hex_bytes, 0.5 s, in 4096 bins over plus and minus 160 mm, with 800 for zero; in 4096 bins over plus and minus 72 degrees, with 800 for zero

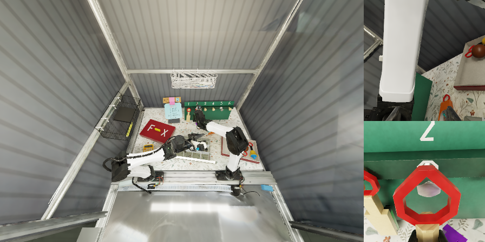R 135 731 637, -1 47 88, 100 1 1, 16. L 130 595 318, 92 4 39, 24 73 -64, 44. Camera 897, -1 79 61, 100 2 0

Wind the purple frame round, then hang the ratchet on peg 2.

7CA7E588E80A7FE7F4FFF80C8037FA800800800880
